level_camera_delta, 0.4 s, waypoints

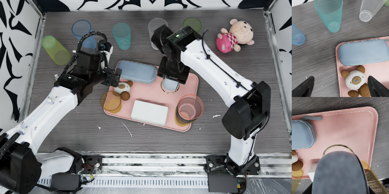R 75 724 310, -1 100 0, 95 1 -31, 51. L -170 730 356, 21 77 60, 93 2 -36, 89. Camera 873, -3 95 31, 100 3 0

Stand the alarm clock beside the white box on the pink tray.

R463509493500513500494 L505486603499517499501
